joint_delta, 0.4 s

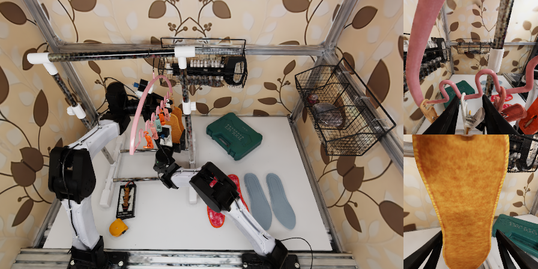R joints 51 147 99 65 63 -16, 485 66 178, 97 -21 13, -22 -98 1, 87. L joints -9 116 96 21 78 -1, 461 68 344, 4 -100 0, -100 -4 0, 40. Camera -120 -65 887, 64 1 -77, 1 -100 0

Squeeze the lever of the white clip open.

R500502501498500500501 L499499492492499505499
